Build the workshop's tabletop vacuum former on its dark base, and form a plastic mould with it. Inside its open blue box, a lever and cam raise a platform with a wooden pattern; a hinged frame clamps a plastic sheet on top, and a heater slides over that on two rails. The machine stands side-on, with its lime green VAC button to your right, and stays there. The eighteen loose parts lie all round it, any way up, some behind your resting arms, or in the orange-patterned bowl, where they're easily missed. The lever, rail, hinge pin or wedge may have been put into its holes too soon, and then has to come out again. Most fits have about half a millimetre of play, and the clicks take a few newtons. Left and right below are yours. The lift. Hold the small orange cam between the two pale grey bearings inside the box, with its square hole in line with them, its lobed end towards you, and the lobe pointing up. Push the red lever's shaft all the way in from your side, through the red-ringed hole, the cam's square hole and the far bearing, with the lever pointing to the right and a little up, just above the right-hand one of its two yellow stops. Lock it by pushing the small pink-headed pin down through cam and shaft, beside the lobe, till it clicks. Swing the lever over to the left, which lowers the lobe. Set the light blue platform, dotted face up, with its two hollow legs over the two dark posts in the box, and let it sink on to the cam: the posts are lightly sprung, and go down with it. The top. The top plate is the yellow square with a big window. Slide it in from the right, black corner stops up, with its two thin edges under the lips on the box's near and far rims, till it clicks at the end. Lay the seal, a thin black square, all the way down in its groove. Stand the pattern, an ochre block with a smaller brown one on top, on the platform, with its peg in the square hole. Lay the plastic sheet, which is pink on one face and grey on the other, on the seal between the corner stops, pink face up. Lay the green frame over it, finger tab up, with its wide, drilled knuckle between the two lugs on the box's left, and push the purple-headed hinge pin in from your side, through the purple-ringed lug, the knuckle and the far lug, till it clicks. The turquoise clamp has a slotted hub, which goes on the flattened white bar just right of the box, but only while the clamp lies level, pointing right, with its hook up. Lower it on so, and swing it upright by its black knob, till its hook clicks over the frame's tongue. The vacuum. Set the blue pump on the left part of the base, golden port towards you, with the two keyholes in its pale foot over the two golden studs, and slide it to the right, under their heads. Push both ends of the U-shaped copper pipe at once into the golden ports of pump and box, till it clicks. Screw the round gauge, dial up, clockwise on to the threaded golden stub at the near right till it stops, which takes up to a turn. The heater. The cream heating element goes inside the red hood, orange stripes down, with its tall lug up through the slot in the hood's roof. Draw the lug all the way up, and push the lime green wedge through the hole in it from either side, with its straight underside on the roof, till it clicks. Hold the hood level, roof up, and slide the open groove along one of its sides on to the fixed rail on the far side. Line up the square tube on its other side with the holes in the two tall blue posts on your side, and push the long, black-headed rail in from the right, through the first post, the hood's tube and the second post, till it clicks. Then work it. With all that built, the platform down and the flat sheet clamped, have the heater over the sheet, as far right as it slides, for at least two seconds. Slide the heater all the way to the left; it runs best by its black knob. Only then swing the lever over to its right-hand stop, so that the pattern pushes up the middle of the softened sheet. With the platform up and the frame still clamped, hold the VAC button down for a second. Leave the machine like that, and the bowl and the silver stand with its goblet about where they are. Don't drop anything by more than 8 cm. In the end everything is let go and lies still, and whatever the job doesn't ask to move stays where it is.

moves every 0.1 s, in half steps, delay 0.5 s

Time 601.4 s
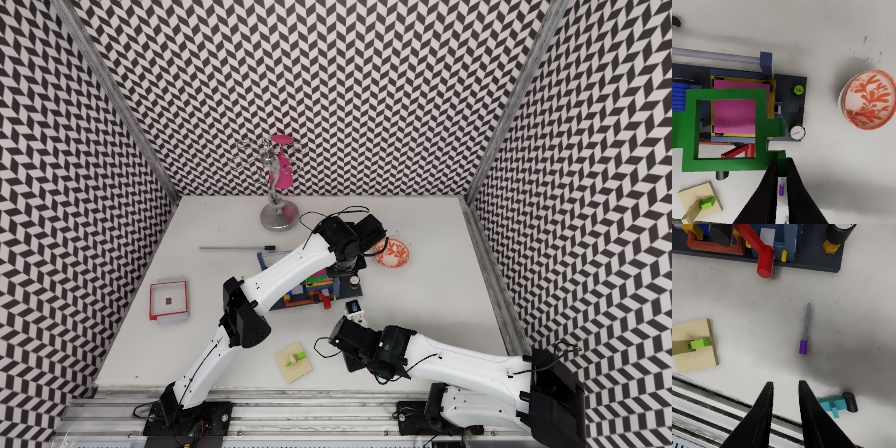C551 R513704316490592538596499527028 L507686362497594534597495522008

R518510508506508496500 L489488513516500503493
R518510508506508496500 L489482513516500501493
R517508506504506495500 L492474512517500500493
R511504506 L492476512513500498493
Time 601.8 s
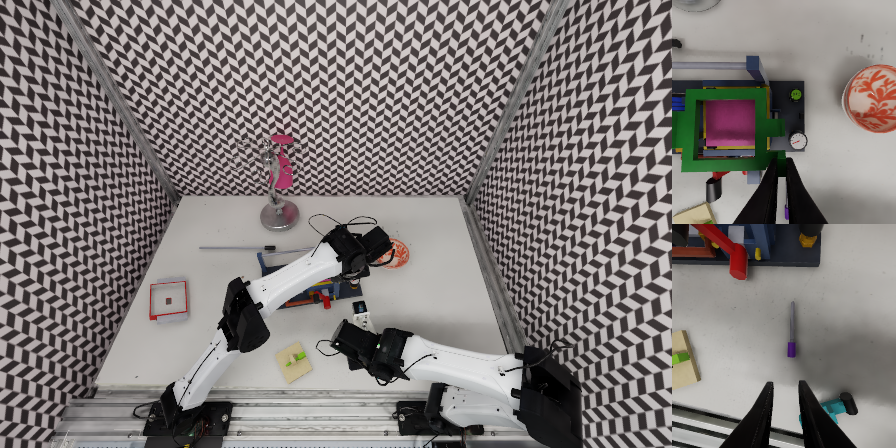C551 R515707317495591541598497518028 L508690363493590542599500516008

R505500504 L492480512511498499493
L492484512511498499493
L490486509511498499493
L490486509509498499493
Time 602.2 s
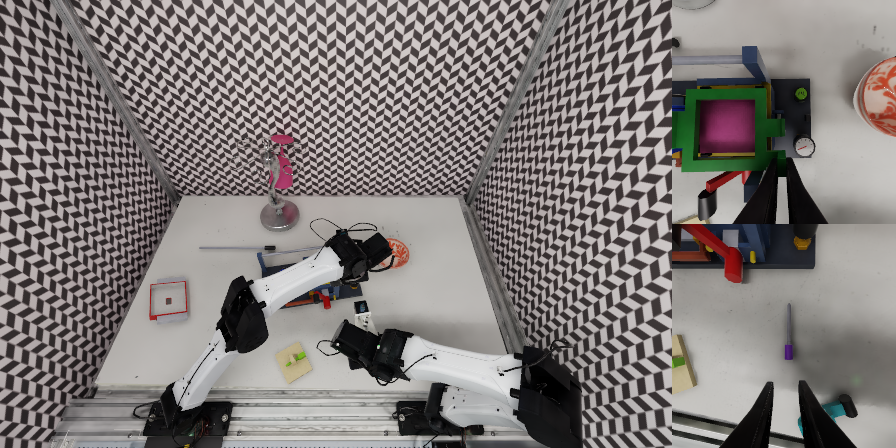C551 R517708318497590543599496516028 L508694364491590544599503515008

L491486508507498498493
L493486508507498498493
L493486508507498498493
L491486508507498498493
